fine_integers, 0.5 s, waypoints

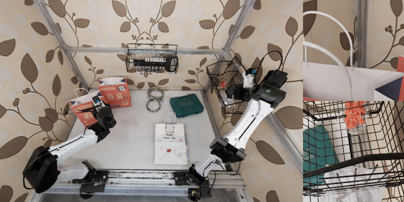R 341 -509 410, 74 -11 -66, -14 -99 0, 93. L 346 276 299, 76 65 -1, 65 -76 -1, 24. Camera -118 -60 891, 63 0 -77, 1 -100 0
34119,-50894,41048,28033,-1956,12654,9294,34618,27604,29863,-18208,-6667,-17970,2363

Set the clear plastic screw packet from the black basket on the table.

37118,-51425,35174,29512,-20,10506,9315,34613,27607,29848,-18210,-6664,-17967,2434
